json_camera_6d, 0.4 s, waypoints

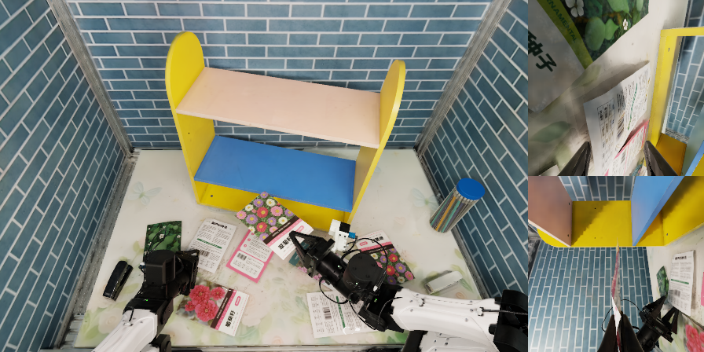R 75 147 746, -70 -54 46, 0 64 77, 4. L -200 244 884, 24 -20 95, 19 -95 -25, 49. Camera 882, 1 -64 -77
{"right": {"position": [0.075, 0.147, 0.746], "rotation": [0.713, -0.538, 0.450, 0.003, 0.644, 0.765], "gripper": 0.004}, "left": {"position": [-0.200, 0.244, 0.884], "rotation": [-0.951, -0.240, 0.194, 0.189, -0.950, -0.248], "gripper": 0.049}}

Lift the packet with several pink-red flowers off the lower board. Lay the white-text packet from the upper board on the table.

{"right": {"position": [0.075, 0.147, 0.746], "rotation": [0.714, -0.537, 0.448, 0.004, 0.644, 0.765], "gripper": 0.000}, "left": {"position": [-0.204, 0.269, 0.877], "rotation": [-0.949, -0.233, 0.213, 0.206, -0.968, -0.142], "gripper": 0.050}}
